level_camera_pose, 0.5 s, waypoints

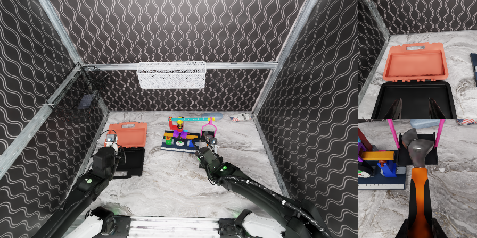R 137 717 371, 8 66 74, 99 2 -13, 26. L -319 648 384, -15 44 88, 99 14 10, 35. Camera 870, -2 75 66, 100 3 0
R534679343508566574599502487026 L420662346485544588599514510035

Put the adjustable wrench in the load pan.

R534679347507566574599502488000 L420662346485544588599514509035
